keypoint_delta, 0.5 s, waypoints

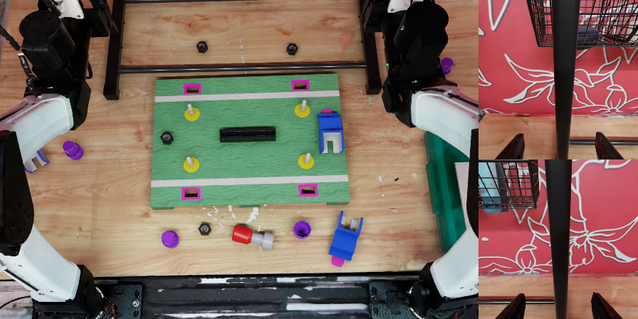R 248 637 545, 0 8 100, 100 0 0, 60. L -303 637 545, -1 8 100, 100 0 1, 60. Camera 846, -3 95 32, 100 3 0

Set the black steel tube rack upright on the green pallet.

R502503527505500500495499501 L503503528495501500504500500
